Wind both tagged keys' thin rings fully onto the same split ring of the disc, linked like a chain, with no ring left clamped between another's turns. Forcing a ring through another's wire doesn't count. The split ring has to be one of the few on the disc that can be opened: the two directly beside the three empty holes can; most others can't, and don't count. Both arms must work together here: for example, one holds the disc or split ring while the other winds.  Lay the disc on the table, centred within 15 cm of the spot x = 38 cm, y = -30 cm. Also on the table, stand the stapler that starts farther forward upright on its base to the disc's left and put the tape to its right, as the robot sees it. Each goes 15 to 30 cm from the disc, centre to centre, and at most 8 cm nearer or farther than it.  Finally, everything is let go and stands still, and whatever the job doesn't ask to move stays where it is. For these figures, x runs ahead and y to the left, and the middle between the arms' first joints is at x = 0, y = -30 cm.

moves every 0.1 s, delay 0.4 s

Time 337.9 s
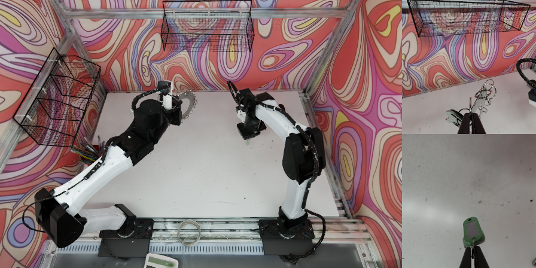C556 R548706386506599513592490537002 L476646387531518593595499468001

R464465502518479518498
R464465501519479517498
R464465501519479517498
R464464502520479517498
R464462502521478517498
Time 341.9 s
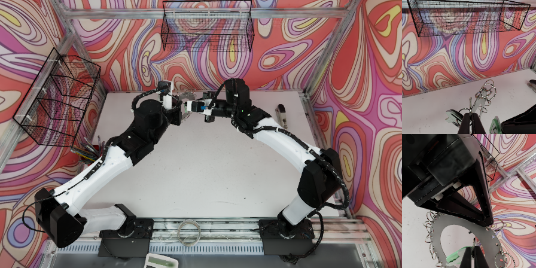C556 R484650384407519532511432572002 L476646387531518593595499468001

R493479502506498506498
R494482501505498506498
R496488500504499504498
R497494499502499503498
R498497498
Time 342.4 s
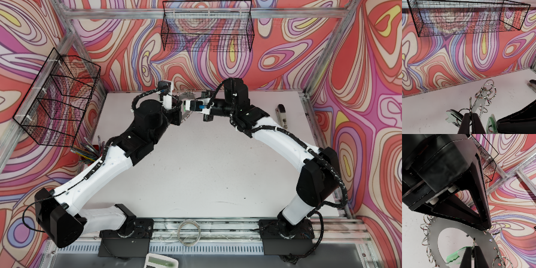C556 R483648385407517532512431571002 L476646387531518593595499468001

hold
R500502500
R500503500
R500503500
R500503500
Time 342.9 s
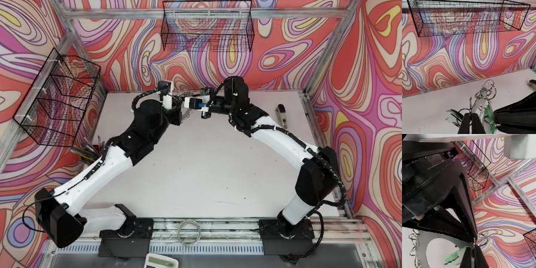C556 R482644385406511532515428568002 L476646387531518593595499468001

R500503500
R500503500
R500503500
R501503500
R500503500
R515503495
R529503491
R532501490499500499498
R539494488498502500498
R541494484495504499498
R536502484493504498498
R533512487487506496498
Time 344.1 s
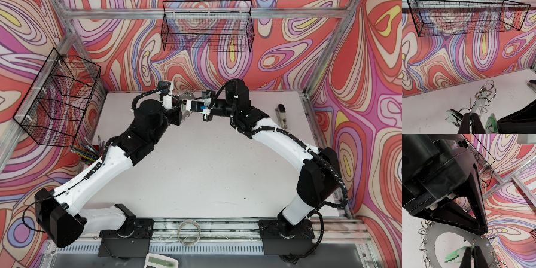C556 R485648384406514531513430570002 L476646387531518593595499468001

R530521489482509495498
R531530490478511493498
R532532492476514492498
R532531494476516492498
R533533494475517492498
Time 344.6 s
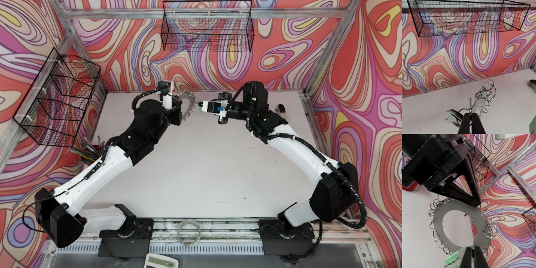C556 R497647380408516536517434574002 L476646387531518593595499468001

R533535493475517491498
R534535493475517491498
R534535492476517491498
R535535491476518490498
R535535490477518490498
